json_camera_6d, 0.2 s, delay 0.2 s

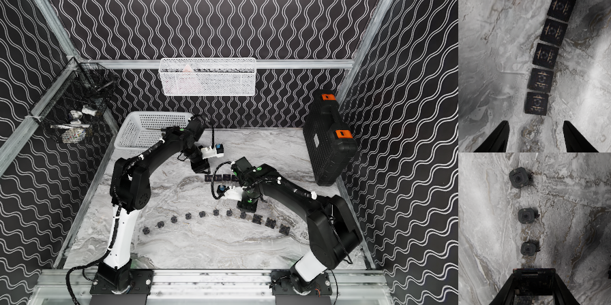R 58 204 843, -16 55 82, 22 -79 58, 37. L -98 65 963, 39 53 75, 23 74 -64, 56. Camera 879, 0 -63 -78
{"right": {"position": [0.058, 0.204, 0.843], "rotation": [-0.964, -0.267, -0.002, 0.217, -0.788, 0.576], "gripper": 0.037}, "left": {"position": [-0.098, 0.065, 0.963], "rotation": [0.893, -0.419, -0.163, 0.229, 0.737, -0.636], "gripper": 0.056}}

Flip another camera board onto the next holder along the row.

{"right": {"position": [0.062, 0.222, 0.857], "rotation": [-0.974, -0.184, 0.129, 0.224, -0.758, 0.612], "gripper": 0.032}, "left": {"position": [-0.102, 0.086, 0.981], "rotation": [0.956, -0.264, -0.128, 0.124, 0.760, -0.638], "gripper": 0.057}}
